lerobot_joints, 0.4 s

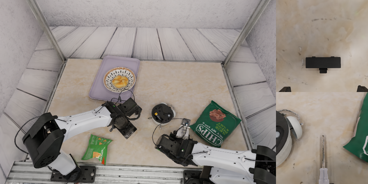R joints 65 69 26 -35 51 74, 197 -195 78, 76 -22 -61, -27 -96 1, 24. L joints -48 93 58 -45 -1 -3, 214 76 67, 14 -13 -98, -71 -71 -1, 71. Camera -96 -1 867, 55 3 -83, 4 -100 0
{"right_j1.pos": 65.2, "right_j2.pos": 69.1, "right_j3.pos": 26.3, "right_j4.pos": -35.4, "right_j5.pos": 51.2, "right_j6.pos": 74.4, "right_grip.pos": 28, "left_j1.pos": -47.7, "left_j2.pos": 92.5, "left_j3.pos": 58.3, "left_j4.pos": -45.0, "left_j5.pos": -0.8, "left_j6.pos": -2.9, "left_grip.pos": 80}

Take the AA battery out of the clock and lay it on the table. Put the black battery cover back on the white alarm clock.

{"right_j1.pos": 56.3, "right_j2.pos": 70.6, "right_j3.pos": 36.8, "right_j4.pos": -39.9, "right_j5.pos": 36.7, "right_j6.pos": 50.0, "right_grip.pos": 26, "left_j1.pos": -47.7, "left_j2.pos": 92.5, "left_j3.pos": 58.2, "left_j4.pos": -44.9, "left_j5.pos": -0.8, "left_j6.pos": -2.9, "left_grip.pos": 81}
